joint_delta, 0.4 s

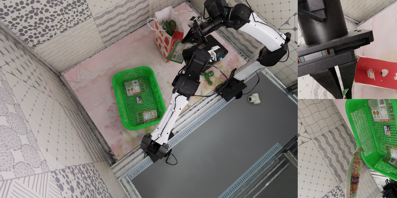R joints 27 83 100 -59 -33 83, 286 -51 368, 29 77 -57, -51 -37 -77, 4. L joints -66 74 88 -34 -16 57, 213 -31 411, 61 -71 -33, -56 -10 -82, 2. Camera -15 389 1033, 24 -19 -95, -59 -81 1

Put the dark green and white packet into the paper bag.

R499503511495506491496 L481449489442480459541
